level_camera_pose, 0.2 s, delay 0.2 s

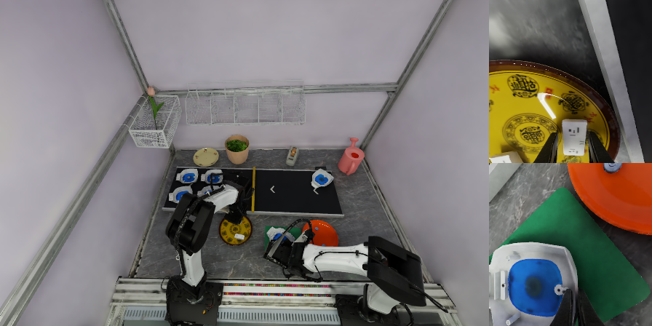R 165 870 269, 14 84 53, 71 29 -64, 6. L -58 867 396, 1 100 -1, 45 0 89, 27. Camera 894, -2 76 65, 100 3 0
R541717317514584553571529436006 L486717349501600499545500589027

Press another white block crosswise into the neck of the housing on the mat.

R541717317514584553571529436000 L486717349500600498546501589000
